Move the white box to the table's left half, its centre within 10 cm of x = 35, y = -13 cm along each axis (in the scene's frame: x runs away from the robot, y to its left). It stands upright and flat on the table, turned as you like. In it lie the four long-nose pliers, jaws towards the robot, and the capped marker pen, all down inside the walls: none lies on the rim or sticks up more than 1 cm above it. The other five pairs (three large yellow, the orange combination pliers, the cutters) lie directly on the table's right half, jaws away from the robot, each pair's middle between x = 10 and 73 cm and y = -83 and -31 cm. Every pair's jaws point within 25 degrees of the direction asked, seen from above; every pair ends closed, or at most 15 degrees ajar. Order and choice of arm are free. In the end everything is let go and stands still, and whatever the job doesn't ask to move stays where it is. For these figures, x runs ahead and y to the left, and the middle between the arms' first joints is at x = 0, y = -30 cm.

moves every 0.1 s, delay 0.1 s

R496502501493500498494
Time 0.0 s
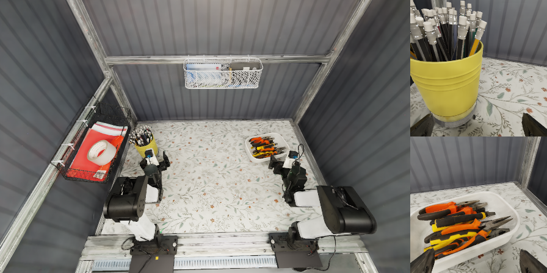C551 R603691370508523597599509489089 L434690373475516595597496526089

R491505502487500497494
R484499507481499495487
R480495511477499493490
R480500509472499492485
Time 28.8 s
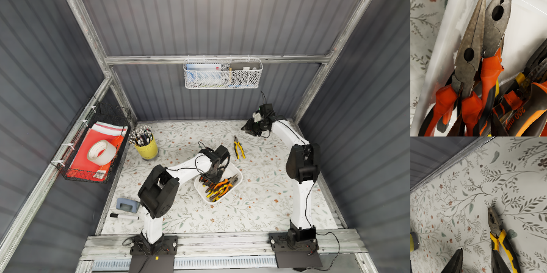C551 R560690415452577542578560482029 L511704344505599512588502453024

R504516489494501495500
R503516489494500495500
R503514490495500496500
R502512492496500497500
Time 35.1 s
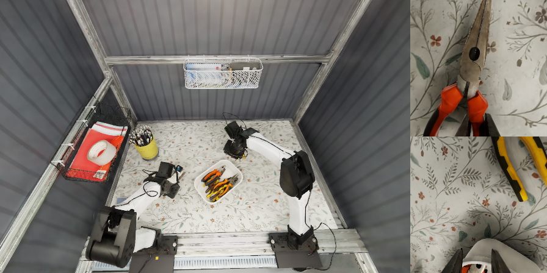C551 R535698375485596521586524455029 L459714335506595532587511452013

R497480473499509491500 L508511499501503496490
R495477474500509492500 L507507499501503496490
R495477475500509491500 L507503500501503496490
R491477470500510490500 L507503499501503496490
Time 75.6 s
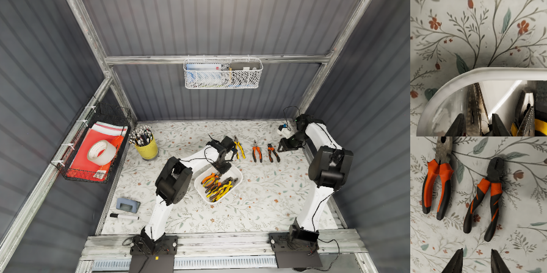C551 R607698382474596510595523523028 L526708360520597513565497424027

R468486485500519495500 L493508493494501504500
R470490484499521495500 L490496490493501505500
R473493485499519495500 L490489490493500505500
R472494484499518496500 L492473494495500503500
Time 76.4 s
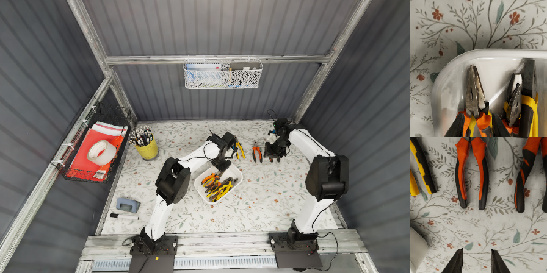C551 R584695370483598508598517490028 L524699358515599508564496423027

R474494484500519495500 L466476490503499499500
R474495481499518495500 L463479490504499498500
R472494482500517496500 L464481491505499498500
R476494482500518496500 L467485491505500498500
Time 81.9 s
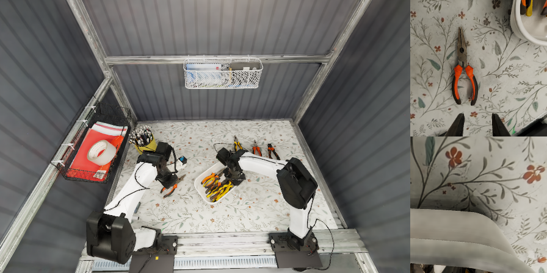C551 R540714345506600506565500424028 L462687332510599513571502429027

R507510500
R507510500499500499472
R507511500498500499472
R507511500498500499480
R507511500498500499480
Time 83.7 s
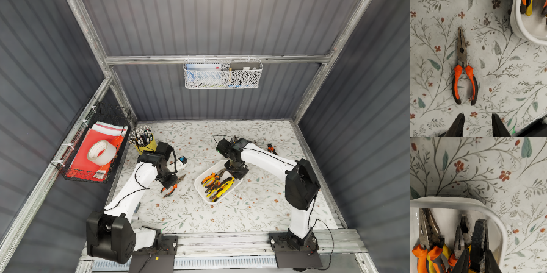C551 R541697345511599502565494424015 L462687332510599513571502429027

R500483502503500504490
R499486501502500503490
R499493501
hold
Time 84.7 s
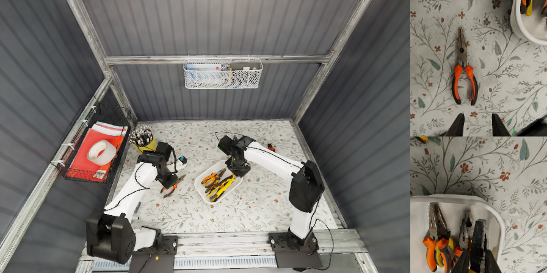C551 R541692345507600505565499424015 L462687332510599513571502429027

R500503499
R500503500
R500503500
R500503500
R500503500
R500503500
R500503500
R500503500
R500502500
R510502503501494496490
R520502505502488493490
R534501508503482489490
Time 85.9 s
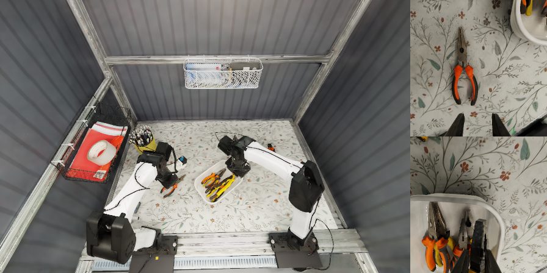C551 R543693345509600504568497427015 L462687332510599513571502429027

R544498511505478486490
R548492513506476486490 L513501504501499500500
R548486515507475486490 L525501507502498500500
R547486514507477486490 L538502508503498500500
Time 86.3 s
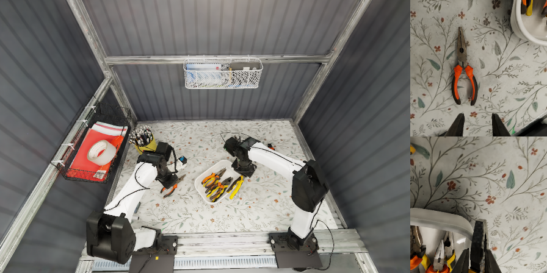C551 R555695347519598506580488441015 L465687332511599513570501429027

R542488513506479486490 L543503512503497501500
R536488512505481487490 L542503515504496501500
R533488512505482488490 L542501518505496501500
R534489512505482488490 L543499518506497500500
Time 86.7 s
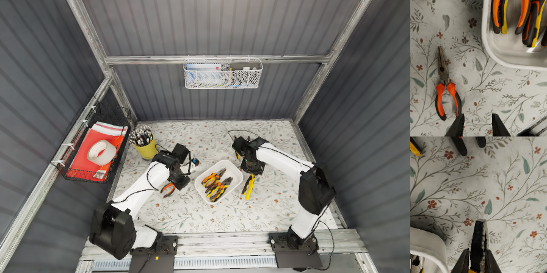C551 R565696349527596510587480455015 L477689332511599512567502426027

R535490512505483488490 L544499517506498500500
R535490512505483487490 L545499517505498500500
R535491514505483486490 L546500516505498501500
R534492514505484486490 L545500516505499501500
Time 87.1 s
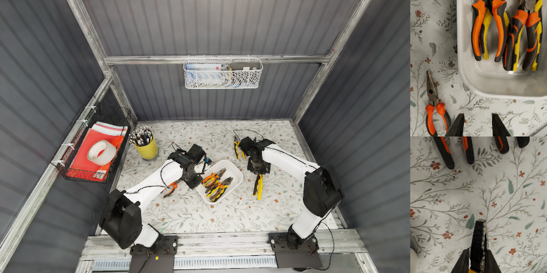C551 R575696351534593514591472468015 L491690334511598514565503424027

R535493514504484486490 L546501515505499501500
R535494515504484486490 L546501514505499501500
R535494515505484485490 L545502513505500501500
R535496515505485485490 L546502512505500501500
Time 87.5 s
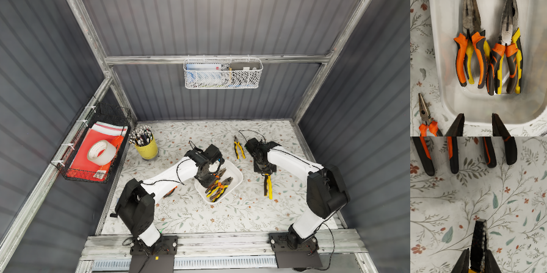C551 R585699353540590517591462482015 L505690336511598515562506422027

R534497515505485485490 L546503513505500501500
R534497516504486485490 L546503512505500501500
R536501515504487484490 L544504511504501501500
R536504514504488484490 L540504510504500501500
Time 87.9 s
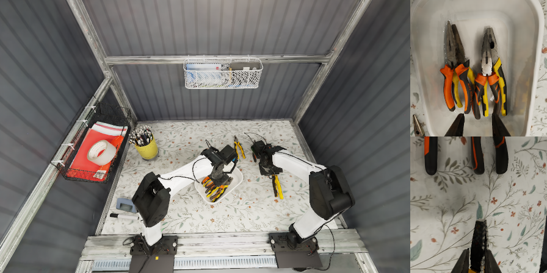C551 R595704354547586521588452497015 L521691339512598518558508419027

R532503512504489485490 L533503509504500502500
R523503512505492488490 L519503506503499502500
R514501513506495491490 L509503505502498502500
R510502512507498493490 L503503504501497502500
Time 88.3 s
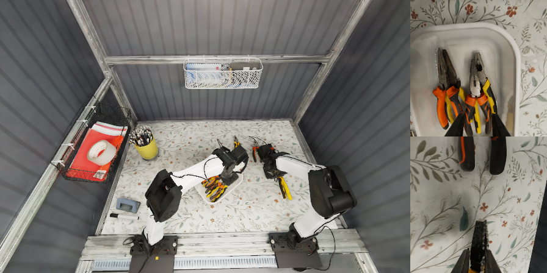C551 R602709354551583523584446505015 L529691340513597519556509418027

R509504509506499494490 L503503504502497502500
R510505507504500493490 L504503505502498502500
R510502505503501493490 L504503505502498502500
R509500506504501493490 L503503504
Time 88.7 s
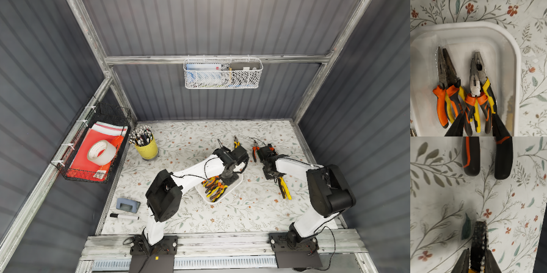C551 R602712355551582525584446506015 L529692340511597520557510419027

R509500505504501494490 L501502502
R509502504504501494490
R509503503503501494490
R509501503503501493490
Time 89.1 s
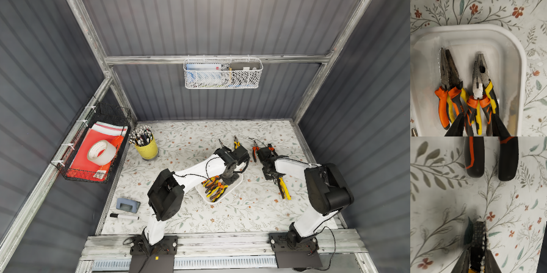C551 R602714355551582525584446505015 L529692341510597521558512420027

R509501502502501494490
R509500502502501494490
R508500501502501494490
R508500501502501494490
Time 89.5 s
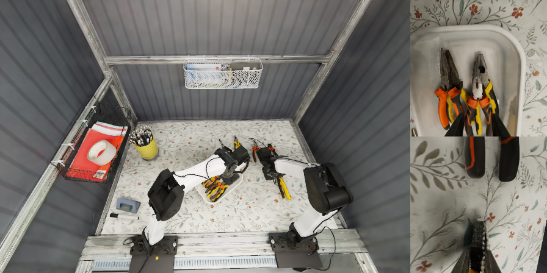C551 R603714355552582526584445505015 L529692341510597521558512420027

R508500501502501494490
R507499501502501495490
R505498501501501497490
R503498500
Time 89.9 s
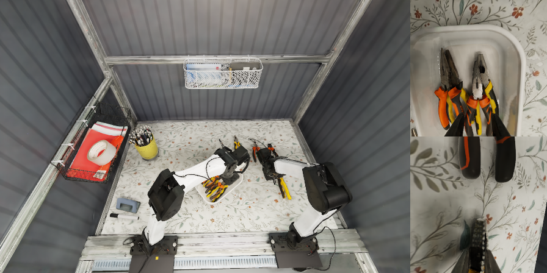C551 R604715356555579526581442504015 L529692341510597521558512420027

R502498501
R501498501
R500498501
R500498501
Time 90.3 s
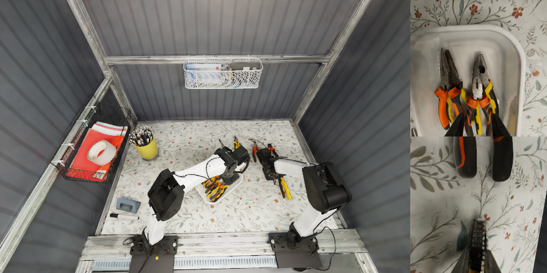C551 R605715355556579526581442504015 L529692341510597521558512420027

R499498501
R499498501
R499498501
R499498501
R499498501
R499498501
R499498501
R499498501
R500498501
R500498501
R499498501
R500498501
R500498501
R500498501501500500515 L503512506501497498495
R500498500501500500515 L506524512501494497495
R496492496500500500513 L505539513501494498500
R490487492499501501500 L502550510499496501500
R489489491 L498541507499497501500
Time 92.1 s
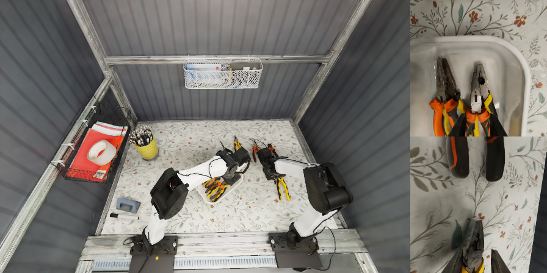C551 R605712355558577527580440503028 L532701343511597522560511421023

R485483485493501506500 L498532508
R486480479488500510500 L498523508
R485478476486500513500 L498521508500498500500
R486488478488500512500 L496518505
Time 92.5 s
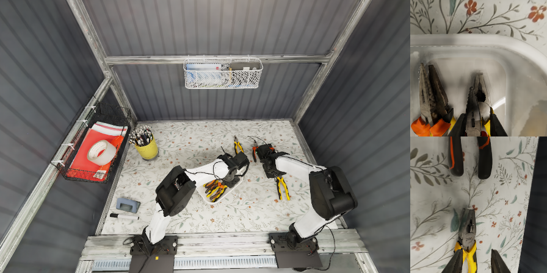C551 R603704354556579525581441505028 L533708344511597522561511421023

R489495483490500510500 L494513503
R490499488492501509500 L494508501
R490496494495501510500 L494507500
R490495498497501510500 L494507500
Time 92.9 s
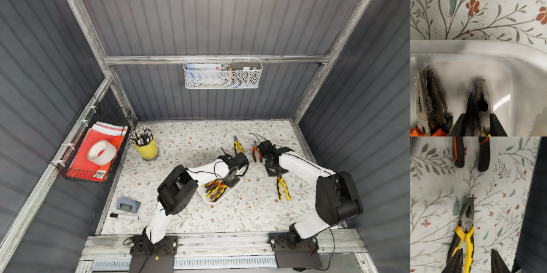C551 R601697352551583521584447509028 L533710345510597522561512422023

R491496498498501509500 L494507500
R492498498497501508500 L495507500
R492500497497501508500 L495507500
R492500498498501508500 L496506499
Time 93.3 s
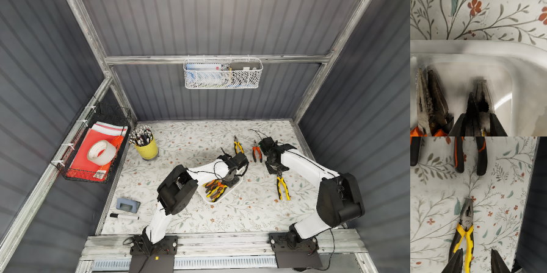C551 R600694353549585522586449508028 L532711346510597523561512422023

R493500498498501508500 L496505498
R493501498498501508500 L497503497
R493503498498500507500 L497501497
R493505498497500507500 L498501497
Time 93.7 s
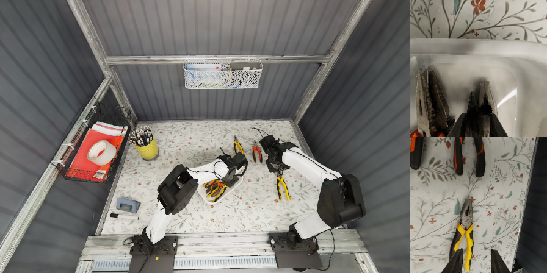C551 R600692354547586522587451506028 L532712346510597523562512422023

R493506497497500506500 L498501497
R493507497497500506500 L498501497
R493507497498500506500 L499501498
R493508497498500506500 L499501498
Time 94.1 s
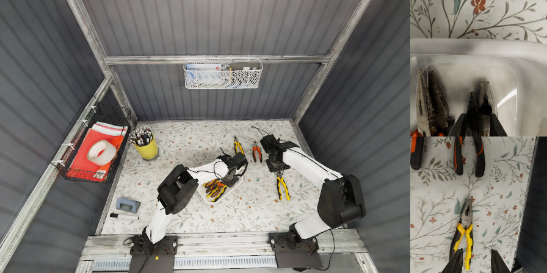C551 R599692353546586522587452507028 L532712346510597523562512422023

R494507498498500505500 L499501498
R496505498498500503500 L499501498
R498504499 L499501498
R499503499 L499501498
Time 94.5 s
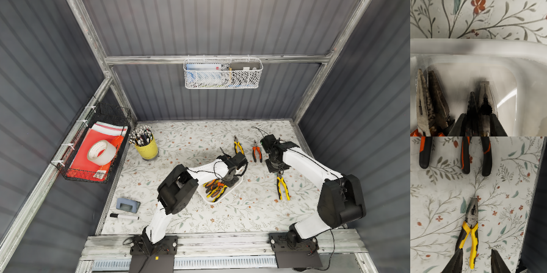C551 R598693353542588521589456508028 L532712346510597523562512422023

R500503499 L499501498
R501502499
R501502500
R501502500
R501502500
R501502500
R501502500
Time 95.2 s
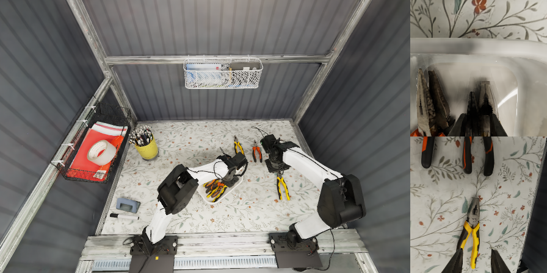C551 R598693353542589520589456508028 L532712346510597523562512422023

hold
hold
hold
hold
L498500499500500500477
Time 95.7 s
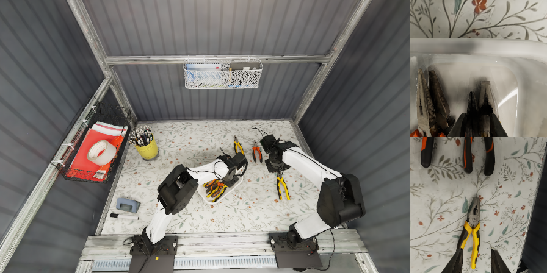C551 R598693353542589520589456508028 L532712346510597523562512422023

L498500498499500500477
L497491494497500501491
L493482490495500503500
L489464487494500505500
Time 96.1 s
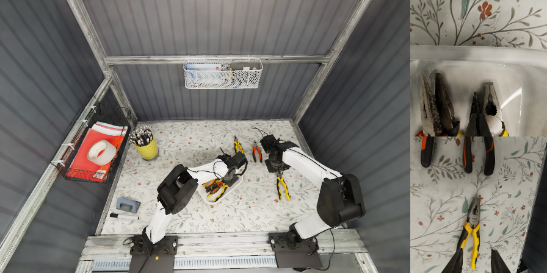C551 R598693353542589520589456508028 L531711347509597524563513423000

L487448486494500505500
L499435497500500499500
L514426511507500492500
L520437516510500489500
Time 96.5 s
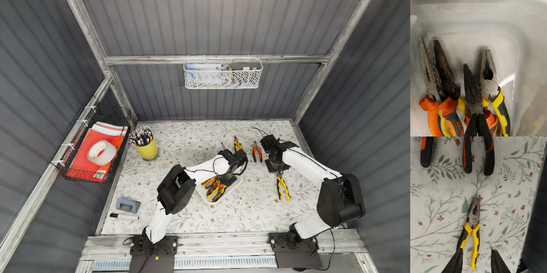C551 R598693353542589520589456508028 L526704342499599514561511422000

L518450515510500489500
L512465510508500491500
L512470510508500491500
L514470513509500490500
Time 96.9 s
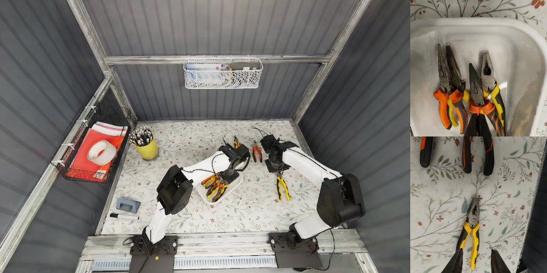C551 R598693353542588520589456508028 L528697343501599515561511422000

L515470513509500489500
L514471513508500490500
L512477511507500492500
L509487508505500495500
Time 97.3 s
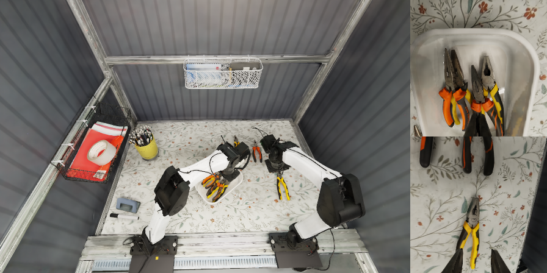C551 R598693353542588520589456508028 L530690345508598520562511422000

L503499503
L500504501
L500505500
L499505499
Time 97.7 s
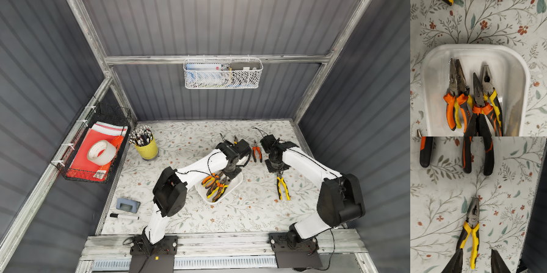C551 R598693353542588520589456508028 L531689346510597523562511423000

L499505499
L499505498
L498505498
L498505499
L498505499
L498504500
L499503500
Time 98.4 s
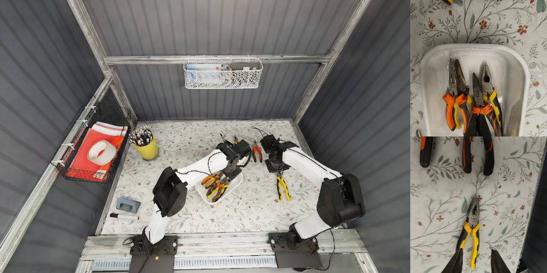C551 R598693353542588520589456508028 L531689346510597522562511422000

L499503500
L499502500
L499502500
L499502500
L499502500
L495507498499495500514
L492511496499492500513
L492510496499491499509
L495502499501491498515
L498495502503492496515
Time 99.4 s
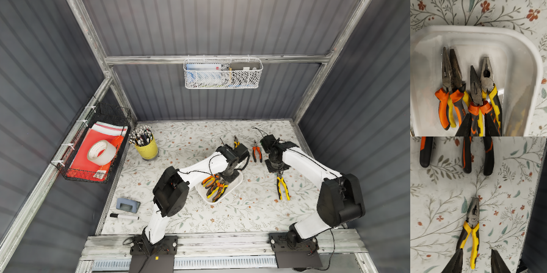C551 R598693353542588520589456508028 L528696343505598519566510426019

L497492501503493496509
L496492500503493496500
L496489500504493496500
L496488501504493496500
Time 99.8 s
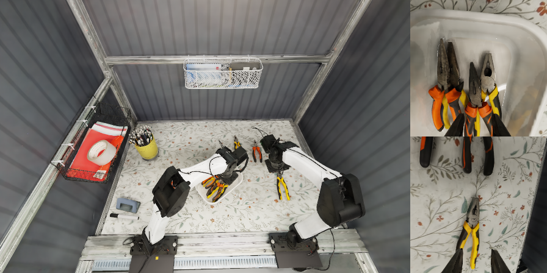C551 R598693353542588520589456508028 L527699342504598518570510429027

L498486503504495496500
L500485504504496496500
L501485504504497496500
L500485503504498497500
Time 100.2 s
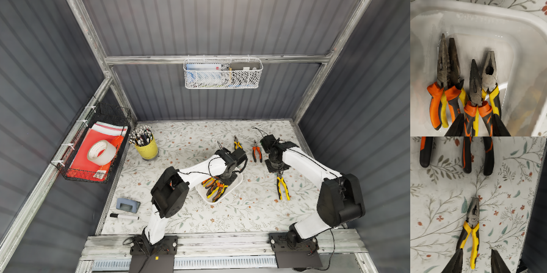C551 R598693353542588520589456508028 L526699342504598518573509432027

L500485503504498497500
L500484503504499497500
L500486503503499497500
L500491502
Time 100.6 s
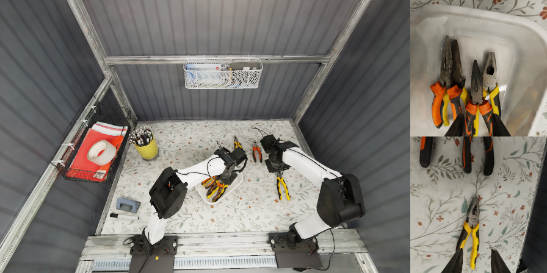C551 R598693353542588520589456508028 L526697342506598520573510433027

L500498501
L500502501
L500502501
L500502500
L500502500
L500502500
L500502500
L500502501
L500502500
L500502500
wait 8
L497502491497496497500
L494502482494492494500
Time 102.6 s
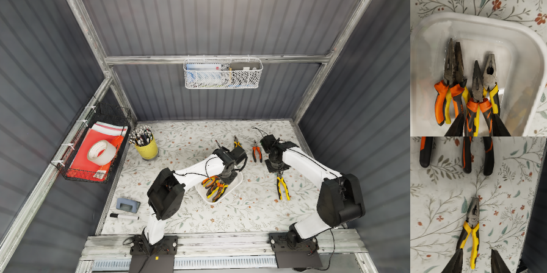C551 R598693353542588520589456508028 L526695342507597522574509434027

L486502470491489491500
L483493462490487487500
L488484470493489486500
L492490475494489486495
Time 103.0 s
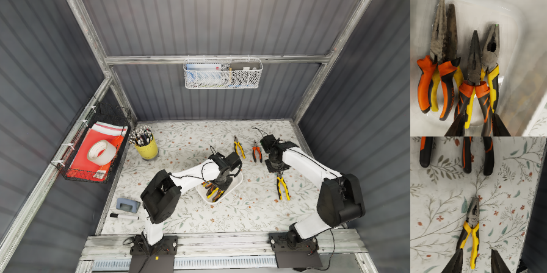C551 R598693353542588520589456508028 L520700333507599513581502441027

L493502477494490488495
L494507480495493492500
L501510490497496494500
L509508500501499493500
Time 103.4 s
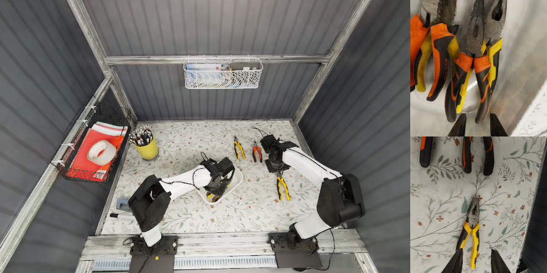C551 R598693353542588520589456508028 L515702327512599508586494449023

L510511502502500494500
L507514500501500496500
L506510500
L505510499
